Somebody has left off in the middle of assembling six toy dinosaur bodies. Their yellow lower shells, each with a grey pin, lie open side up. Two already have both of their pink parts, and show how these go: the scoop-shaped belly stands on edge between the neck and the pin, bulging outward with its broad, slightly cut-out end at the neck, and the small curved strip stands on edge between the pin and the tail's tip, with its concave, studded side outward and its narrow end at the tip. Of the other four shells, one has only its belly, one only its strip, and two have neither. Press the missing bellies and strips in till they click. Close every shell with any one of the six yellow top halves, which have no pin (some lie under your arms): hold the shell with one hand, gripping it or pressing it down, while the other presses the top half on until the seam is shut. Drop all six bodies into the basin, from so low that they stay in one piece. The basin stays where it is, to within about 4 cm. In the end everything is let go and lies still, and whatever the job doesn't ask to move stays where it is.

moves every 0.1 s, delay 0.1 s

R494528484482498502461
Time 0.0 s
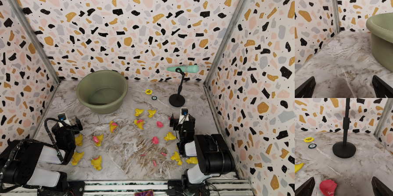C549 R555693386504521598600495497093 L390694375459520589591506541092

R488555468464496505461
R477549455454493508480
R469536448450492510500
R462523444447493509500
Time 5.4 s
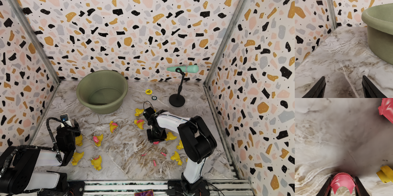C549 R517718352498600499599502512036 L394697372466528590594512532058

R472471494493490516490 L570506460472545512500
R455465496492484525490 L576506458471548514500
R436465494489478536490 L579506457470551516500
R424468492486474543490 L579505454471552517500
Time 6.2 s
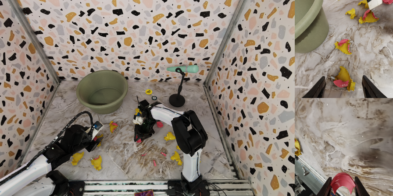C549 R487707349452582469576557532036 L443691349539565566570526433058

R438477492493482540490 L552497480490530506500
R453480493495487532490 L538501490494520503500
R471481496498492522490 L521505496496511502500
R481482499500494516490 L512505499498506501500
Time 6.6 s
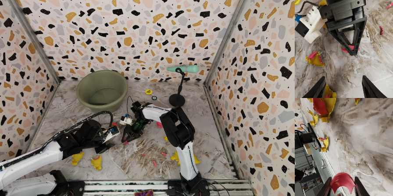C549 R471706347435560453549580534036 L459693342549576542544520412058

R487483501502496511490 L509497502501504499500
R490486501502497509490 L509492503502503498500
R492489500501497507490 L508491503502503498500
R492489500501497507490 L508491503502502498500
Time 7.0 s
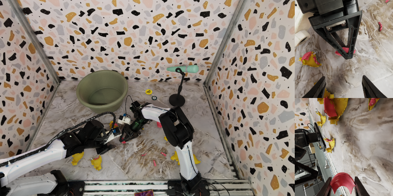C549 R469704347432555452543583535036 L459696342549578539542519411058

R494491500501498506490 L507490503502502498500
R496494499500499503490 L507490503503502498500
R499498499 L506491503502502498500
L504495502
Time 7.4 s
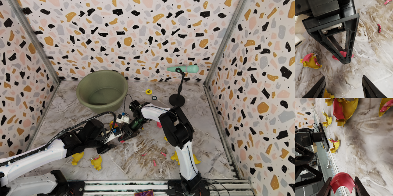C549 R467702347430552451538585536036 L460695342550577539541519411058

L502497501
hold
hold
hold
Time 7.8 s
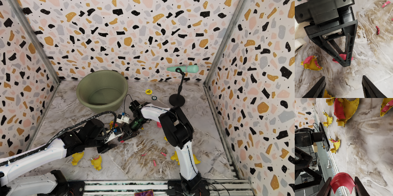C549 R467701347430552451538585536036 L461694342551577539539520410058

L506499504502501497500
L512498508503503494500
L513505511503503494500
L510513512501502495500
L507518511
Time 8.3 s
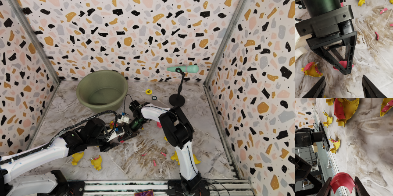C549 R467701347430552451538585536036 L465693344556573540538520410058

L506522508
L505522504
L504522502498500501500
L502519499
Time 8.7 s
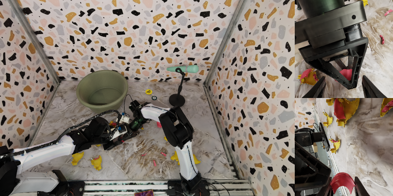C549 R467701347430552451538585536036 L468697348557572539538519410058

L500516498
L497512497
L496511496
L495512494497499502500
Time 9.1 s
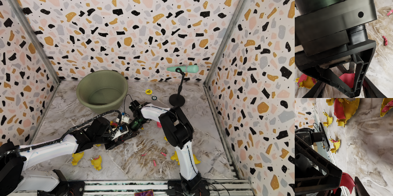C549 R467701347430552451538585536036 L469699349557572540538520410058

L495513494497499502500
L494513494497499503500
L495511495497499502500
L497507497
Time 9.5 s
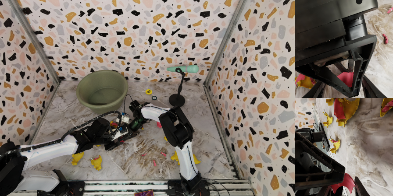C549 R467701347430552451538585536036 L469700349557573539538519409058

L498503498
L499502499
hold
hold
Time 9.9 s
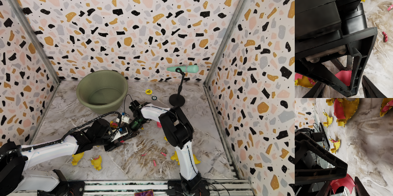C549 R467701347430552451538585536036 L468702348556573538538518409058

hold
hold
L499500500500500501460
L499500500500500501460
